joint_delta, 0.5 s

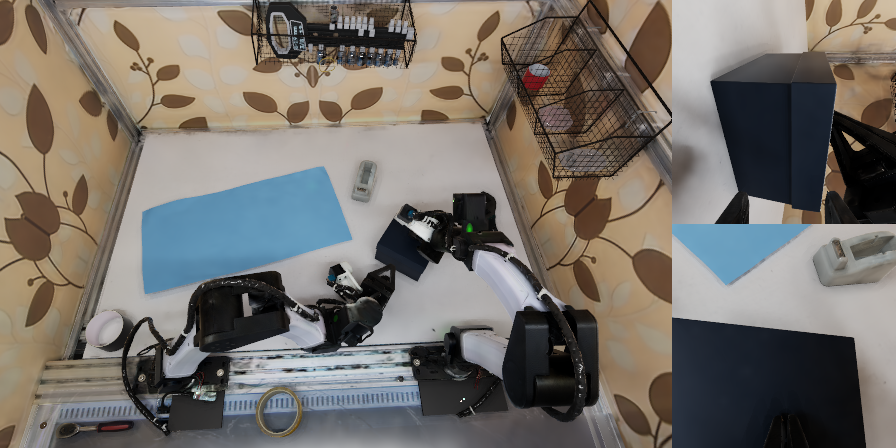R joints -1 67 33 -21 -26 -54, 282 -235 95, 53 43 -73, 80 -55 26, 0. L joints -81 124 54 53 -43 -101, 191 -165 67, 78 -58 -23, 17 -16 97, 42. Camera -140 -21 875, 51 -3 -86, -5 -100 1

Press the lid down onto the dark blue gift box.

R488503501471509495513 L655384377456857630486
